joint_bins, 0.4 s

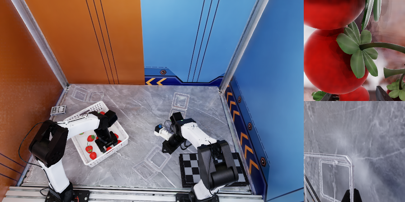R joints 17 91 54 -53 -29 -30, 226 -153 66, -12 46 -88, 71 -58 -40, 5. L joints -26 106 67 -59 11 -67, 243 146 25, -21 -11 -97, 64 -76 -5, 53. Camera -141 -108 920, 64 3 -77, 3 -100 -1

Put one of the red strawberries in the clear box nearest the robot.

131 132 117 140 123 123 6 128 128 128 128 128 128 140
